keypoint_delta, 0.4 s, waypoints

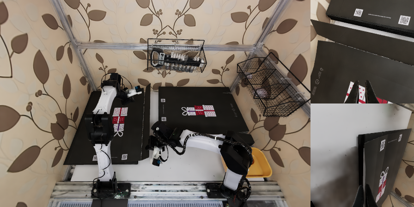R -38 791 325, -66 76 0, -76 -66 -1, 2. L -143 708 617, 48 81 33, 30 19 -93, 9. Camera 885, 1 77 64, 100 -1 0

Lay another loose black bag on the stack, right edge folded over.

R481508502495496494502501494 L500500500499499504501501496
